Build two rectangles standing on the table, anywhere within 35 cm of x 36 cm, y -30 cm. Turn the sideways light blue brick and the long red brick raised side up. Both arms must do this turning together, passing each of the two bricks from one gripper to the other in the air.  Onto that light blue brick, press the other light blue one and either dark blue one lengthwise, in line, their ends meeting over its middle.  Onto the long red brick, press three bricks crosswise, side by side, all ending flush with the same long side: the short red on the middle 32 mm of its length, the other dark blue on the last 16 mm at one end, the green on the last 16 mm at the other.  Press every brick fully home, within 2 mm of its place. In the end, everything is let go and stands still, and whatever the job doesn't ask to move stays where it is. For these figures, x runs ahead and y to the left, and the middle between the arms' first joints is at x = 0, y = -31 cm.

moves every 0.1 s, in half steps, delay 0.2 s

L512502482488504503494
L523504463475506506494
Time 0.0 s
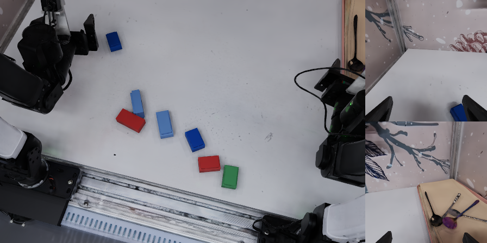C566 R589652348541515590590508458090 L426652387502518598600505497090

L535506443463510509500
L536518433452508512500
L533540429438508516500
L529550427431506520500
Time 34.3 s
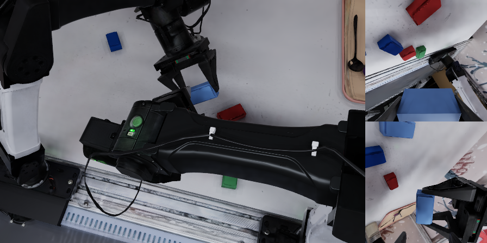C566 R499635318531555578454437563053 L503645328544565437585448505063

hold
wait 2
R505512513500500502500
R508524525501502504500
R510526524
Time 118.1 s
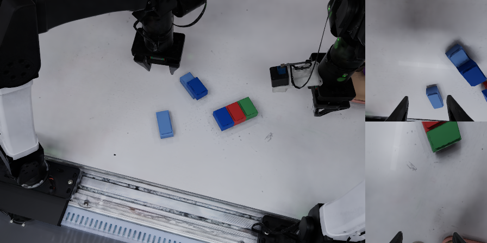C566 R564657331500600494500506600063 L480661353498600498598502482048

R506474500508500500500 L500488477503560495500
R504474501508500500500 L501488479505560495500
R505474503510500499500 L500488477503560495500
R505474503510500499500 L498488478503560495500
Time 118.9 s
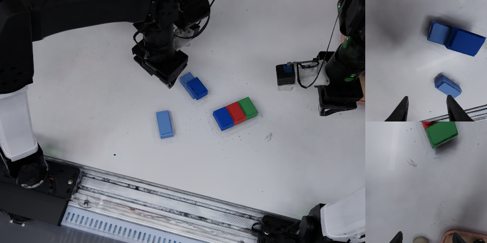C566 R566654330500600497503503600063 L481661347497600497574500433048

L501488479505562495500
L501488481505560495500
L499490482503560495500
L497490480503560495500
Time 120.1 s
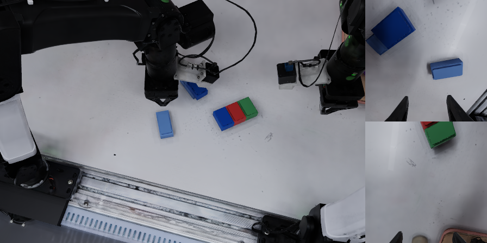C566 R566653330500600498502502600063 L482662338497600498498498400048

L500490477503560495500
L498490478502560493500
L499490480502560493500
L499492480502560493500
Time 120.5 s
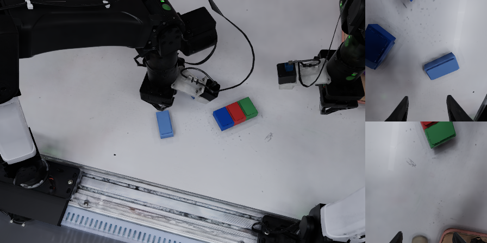C566 R566653330500600498502502600063 L482663335496600499470498405048

L501492479503562495500
L498492478503562495500
L499492480501560496500
L497492480501560496500
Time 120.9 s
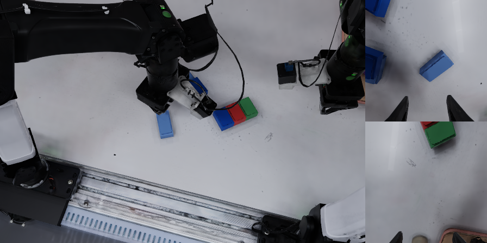C566 R566653330500600498502502600063 L483663332497600499444497417048

L497490486501544496500
L496492483501544496500
L497492480501546496500
L496492483501538496500
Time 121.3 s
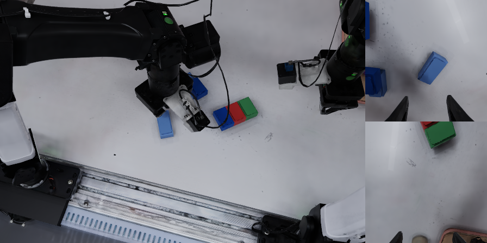C566 R566653330500600498502502600063 L483663330497600499425497434048

L495490489500526494500
L495490495500514494500
L495490495501508496500
L495490495501504496500
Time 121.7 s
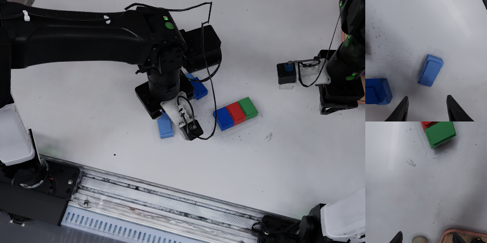C566 R566654330500600498502502600063 L484664328497600500415497447048

L495490495
L495492497
L497494497
hold
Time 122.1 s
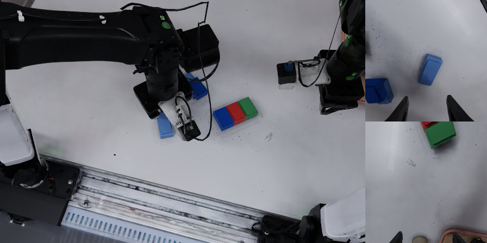C566 R566654330500600498502502600063 L483663328498600500414498449048

hold
hold
L502502493500516500500
L503504487500532500500
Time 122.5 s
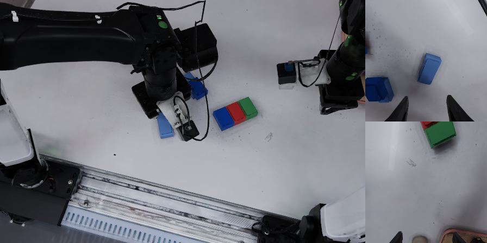C566 R566654330500600498502502600063 L483662328498600500414499449048

L503510481500546500500
L503512481500554500500
L503516487500542498500
L504516493500528498500
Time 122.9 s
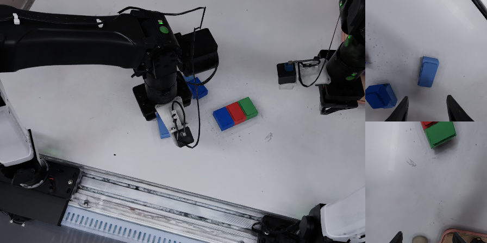C566 R566654330500600498502502600063 L483663326498600500408498462048

L503516497500516498500
L505516497500510498500
L505518497500508498500
L505520497
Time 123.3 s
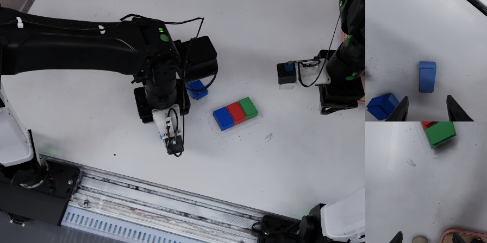C566 R566654330500600498502502600063 L483666325498600500403499475048

L503514497
L503510497
L503508497
L501508496
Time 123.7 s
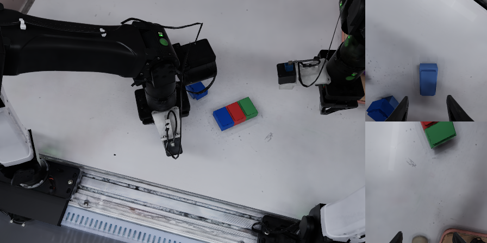C566 R566654330500600498502502600063 L483668325500600501403500478048

L501508496
L499508496
L499506496
L499506496
L499506496
L498506499
hold
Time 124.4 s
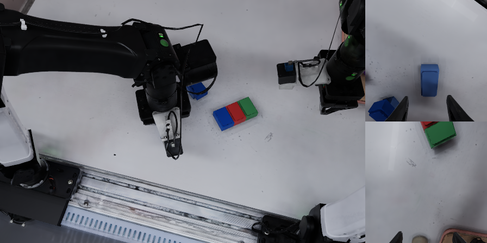C566 R566654330500600498502502600063 L483668325500600501402500478048

hold
hold
L496524501500502502500
L494546500500504502500
L496562501
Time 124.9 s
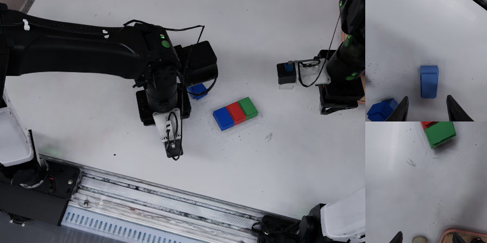C566 R566654330500600498502502600063 L483669325499600500402499478048

L503560503
L512542507502502493500
L515530509504500493500
L512524507502500493500
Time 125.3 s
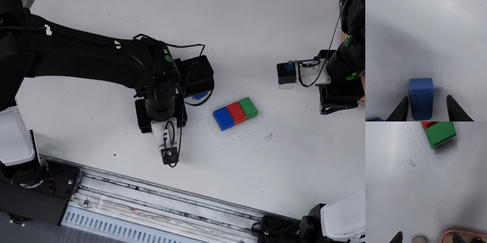C566 R566654330500600498502502600063 L481678323495600499402495480048

L512522505503500495500
L510522506
L510522506
L505518505
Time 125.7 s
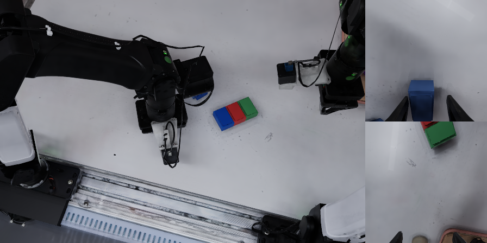C566 R566654330500600498502502600063 L482678324497600499402497480048

L505504505
L505498505
L501498504
L499498502502500500469
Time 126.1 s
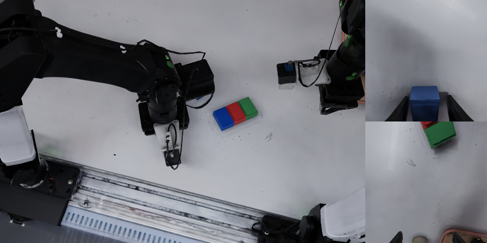C566 R566654330500600498502502600063 L483681324498600500402498480048

L498498500500500500469
L498496500500500500484
L498496500500500500487
L498498500500500500487
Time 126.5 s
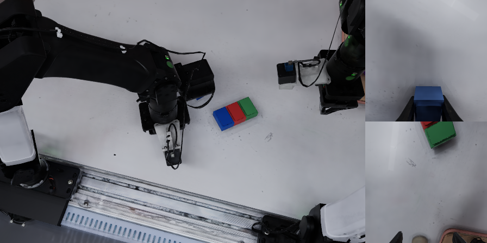C566 R566654330500600498502502600063 L483681324499600500402499480031

L498498500500500500487
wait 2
L498464500
L498430500
L507394519502496500490
L519368541503490495490
L521402565503482497490
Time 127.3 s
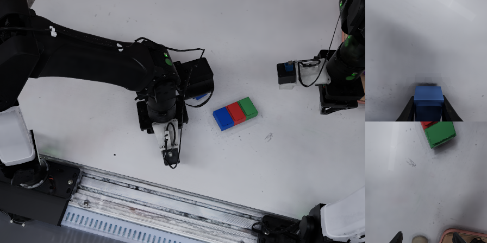C566 R566654330500600498502502600063 L482679324497600499402497480031

L512444578500478500490
L508482579499476504490
L507502558498482507490
L515506560497482505490
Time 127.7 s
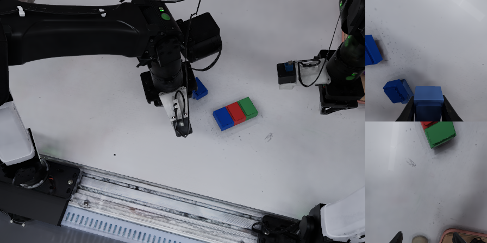C566 R566654330500600498502502600063 L487662335504600503404505471031

L521500567499480502490
L530496585501474498490
L522498569501478498490
L519506559500478500490
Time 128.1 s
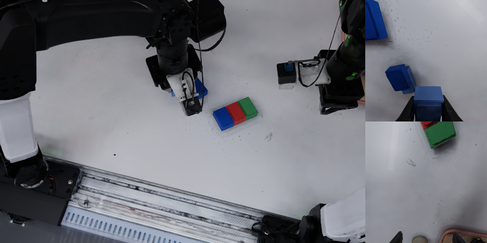C566 R566654330500600498502502600063 L490662345502600502407503463031

L518510553498480500490
L523514556500480500490
L518514553500480500490
L515512542500484500490
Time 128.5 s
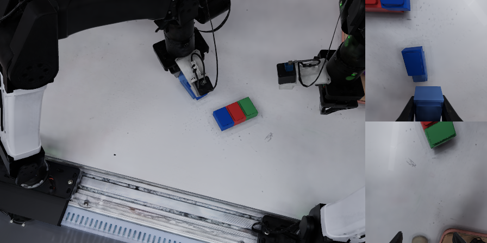C566 R566654330500600498502502600063 L493662355504600504411505454031

L512508530500488500490
L508514516498490500490
L506518509498492500490
L506524507498494500490
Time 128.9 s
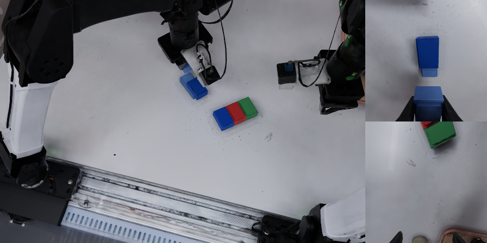C566 R566654330500600498502502600063 L495664360504600504414506449031

L508526506500494500490
L508532506
L507536504
L507532504
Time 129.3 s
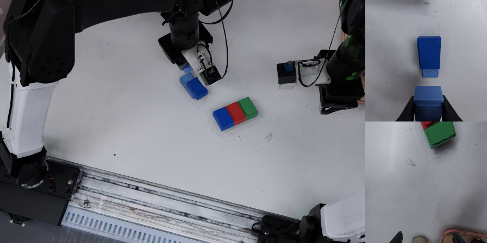C566 R566654330500600498502502600063 L496665360504600504415506448031

L507526504
L507520504
L507518504
L507516504
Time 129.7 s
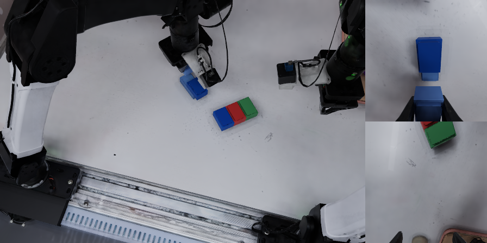C566 R566654330500600498502502600063 L496667360504600504415506448031

L505518505
L505514505
L505508503
L503500503
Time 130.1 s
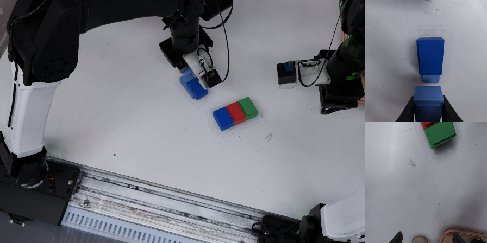C566 R566654330500600498502502600063 L496669361504600504415505447031

L503496503
L500496502
L502496501
L502496501
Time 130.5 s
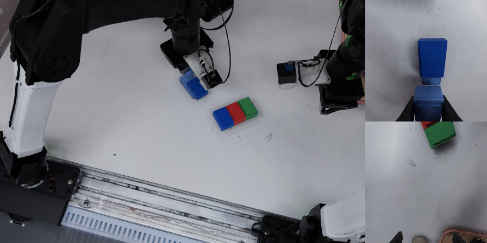C566 R566654330500600498502502600063 L496669361504600504416505446031

L502496501
L502496501
L500496502
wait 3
L500506498498498500490
L499512496497498503490
L499518494495498503490
L497522495495496505490
L494524493493496506490
L496522491495496505490
L496514493495496503490
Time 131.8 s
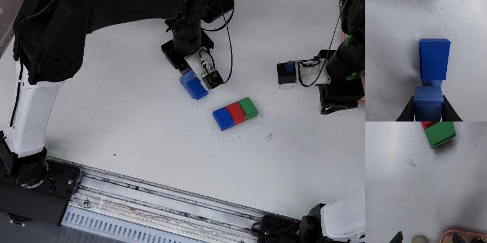C566 R566654330500600498502502600063 L496671361503600503416504445031

L497510495
L497506495
L497506495
L497506495
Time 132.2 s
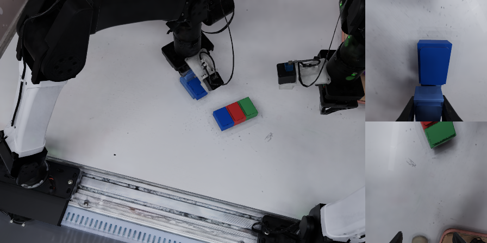C566 R566654330500600498502502600063 L496673361501600502417502444031

L497506495
L499506494
L499504494
L499502494
L499498496
hold
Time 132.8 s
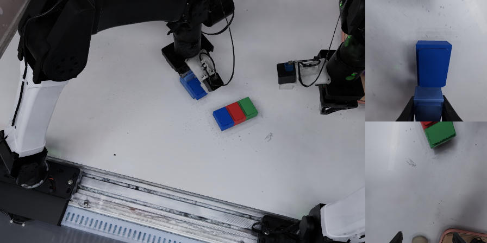C566 R566654330500600498502502600063 L496674361501600501417501444031

hold
hold
hold
hold
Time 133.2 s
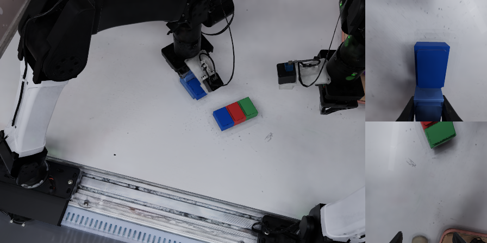C566 R566654330500600498502502600063 L496674360501600500417501444031

L503502495
L506504490
L504504493
L504504493
L501504496
L500504498
L500504498
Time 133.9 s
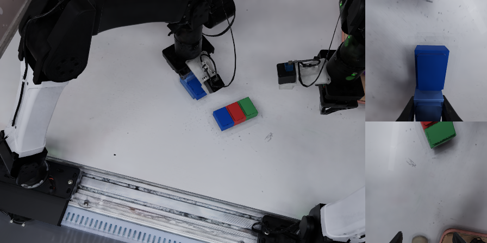C566 R566654330500600498502502600063 L496674359501600500418501443031

L500504498
L500504498
L500504498
hold
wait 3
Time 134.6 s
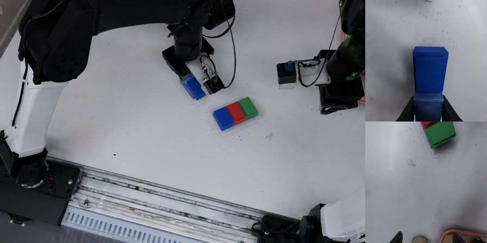C566 R566654330500600498502502600063 L496674359500600500418500443031

hold
L498504500499500502490
L498508499
L497514497497500505490
L495520497498500507490
L495524495496500507490
L493530496496500507490
L493528498496500507490
L493524498496500507490
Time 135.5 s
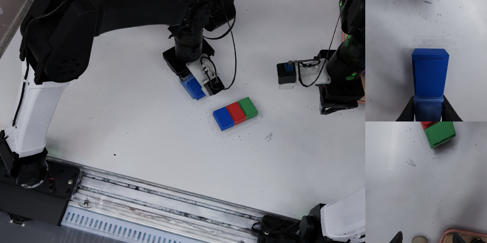C566 R566654330500600498502502600063 L496675359500600500417500444031

L493524498496500507490
L493524498496500507490
L493524498496500507490
L493524498496500507490
L493522498496500507490
L493522498497500505490
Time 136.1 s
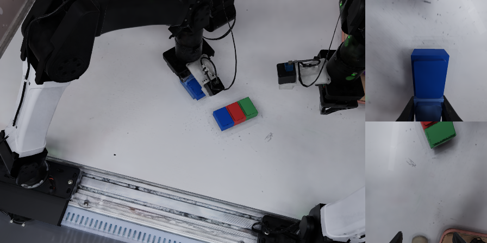C566 R566654330500600498502502600063 L496676359499600499417499444031

L493522498
L493522498
L493522498
L493522498
L493522498
L493522498
L496510499499500502490
L500500500500500500490
L500496502
L502492501501500498490
L503486503
L503482503503500495490
L503482503
L503482503
L503482503
L503482503
L503482503
L503482503
L503484503
L503484503
L504484501
L504486501
L502488501
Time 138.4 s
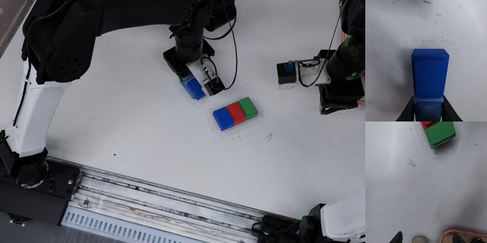C566 R566654330500600498502502600063 L496675359499600499417499444031

L500494502
hold
hold
hold
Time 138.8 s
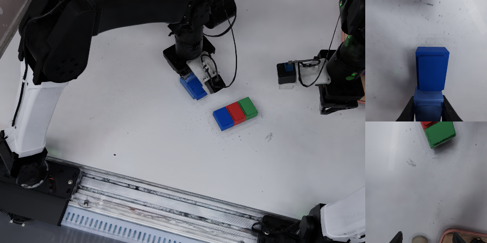C566 R566654330500600498502502600063 L497673359501600500417501444031

L500504498
L500506498499500502490
L500506498
L500504500
L498504500
L498504500
L500504500
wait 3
L500504500
L498506500
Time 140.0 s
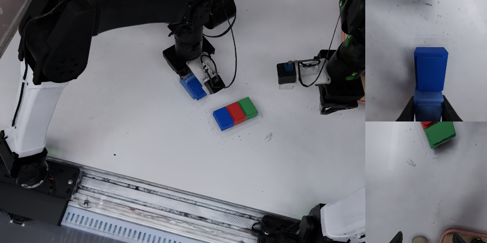C566 R566654330500600498502502600063 L497673359501600500417501444031

L498508499
L498508499
L498506499
L498504500
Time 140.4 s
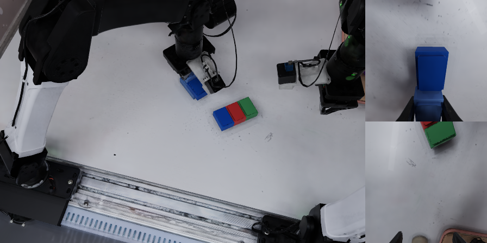C566 R566654330500600498502502600063 L497673359501600500417501444031

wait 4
L498506499
L498512499499500502490
L498512499
L495518497497500505490
L495518497
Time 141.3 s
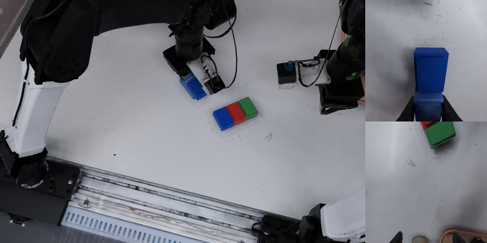C566 R566654330500600498502502600063 L496674359500600499417500444031

L495518497497500505490
L495522497497500505490
L495524495497500505490
L495524497
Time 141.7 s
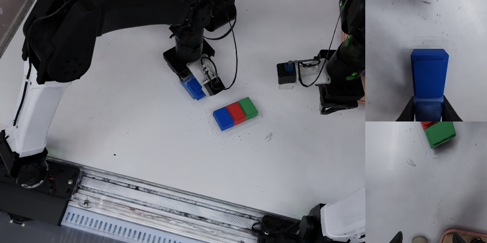C566 R566654330500600498502502600063 L496676359499600499417498444031

L495524497
L493524498
L495524497
L495524497
L495524495
L495522497
L493516498
L495516497
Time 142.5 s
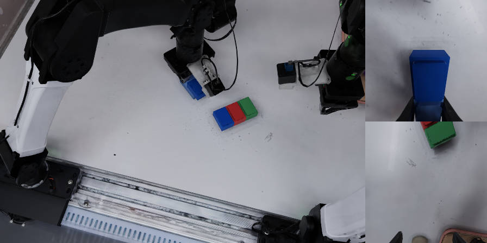C566 R566654330500600498502502600063 L496676359498600498417498444031

L495516495
L495516495
L495516497
L495516497
L493516498
L495516497
L495516497
L495516495
L498506499
L500498500500500500490
L500498500500500500519
L500498500500500500519
L500498500500500500514
L502486501
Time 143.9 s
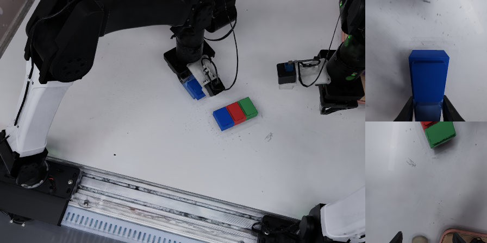C566 R566654330500600498502502600063 L496676358498600498417497444034

L505474505505500495500
L505472505505500495500
L505450505505500495500
L505428505505500495500
L493396504505500495500
L482372503504500493500
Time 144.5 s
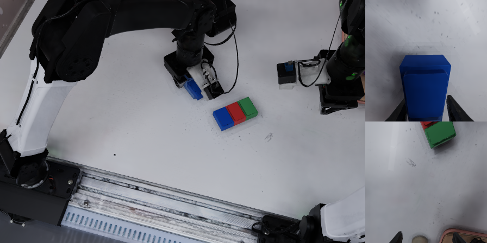C566 R566654330500600498502502600063 L495679358495600496418494444048

L464384497505500495500
L455410493
L451442494
L450466492
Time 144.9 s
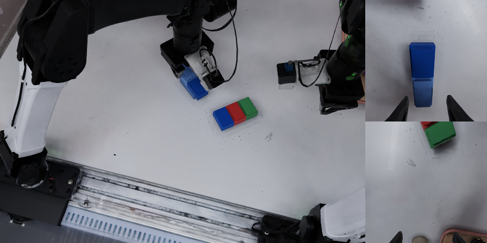C566 R566654330500600498502502600063 L494666358498600498418498443048

L459474494
L472474497
L477470500
L477470500
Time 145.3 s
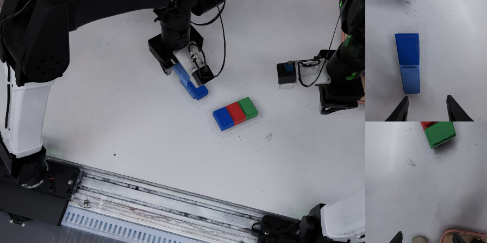C566 R566654330500600498502502600063 L489663357497600497418496443048

L473470499
L473470499
L475472498
L481474499
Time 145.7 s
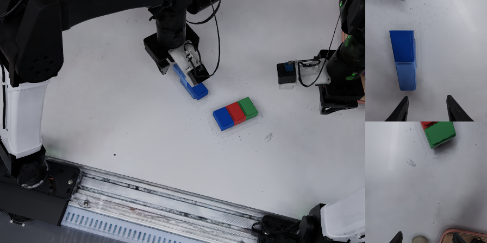C566 R566654330500600498502502600063 L486661357497600497418496443048

L486476502
L490478502
L490480502
L490480501
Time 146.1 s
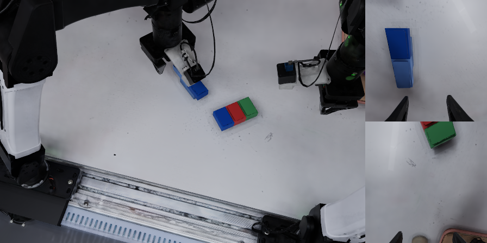C566 R566654330500600498502502600063 L485661356497600497418496443048

L490480501
L490482501
L494486500
L496496499
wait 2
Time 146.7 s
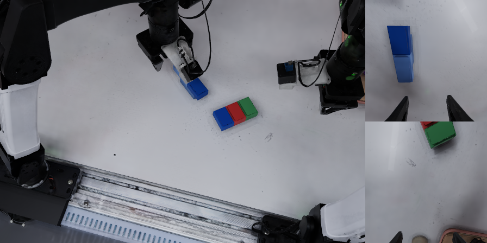C566 R566654330500600498502502600063 L483658357498600499417498444048

hold
hold
hold
hold
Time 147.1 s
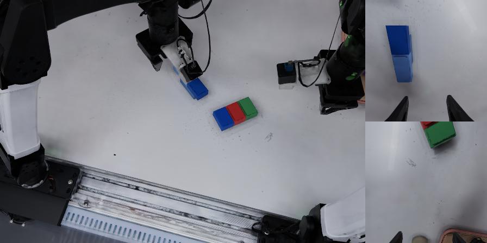C566 R566654330500600498502502600063 L483658356498600499417498444048

hold
hold
hold
hold
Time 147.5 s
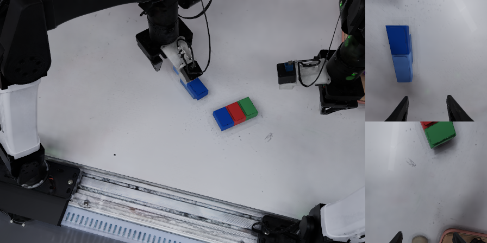C566 R566654330500600498502502600063 L483658356498600499417498444048

hold
hold
hold
